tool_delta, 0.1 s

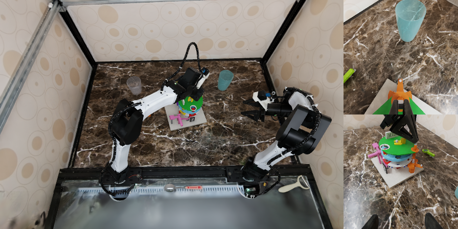R 330 743 429, -87 38 32, 34 0 94, 58. L 126 759 546, 51 69 51, 70 1 -71, 6. Camera 923, -2 88 47, 100 2 0

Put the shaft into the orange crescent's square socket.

R500500500500500500501 L502500498500501500494
